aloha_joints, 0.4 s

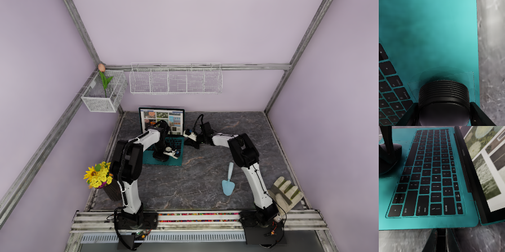R joints 28 142 95 0 -46 -36, 450 67 15, 9 86 -50, 99 -11 -1, 13. L joints -16 111 76 -54 0 91, 343 207 39, 1 -1 -100, -95 30 -1, 58. Camera -122 51 900, 63 -1 -78, -1 -100 0
[-0.281, 1.939, 1.331, -0.936, -0.006, 1.589, 0.64, 0.489, 2.473, 1.661, -0.007, -0.809, -0.637, 0.14]

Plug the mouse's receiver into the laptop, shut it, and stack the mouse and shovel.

[-0.276, 1.990, 1.278, -0.865, -0.014, 1.609, 0.20, 0.529, 2.482, 1.690, 0.005, -0.791, -0.625, 0.35]
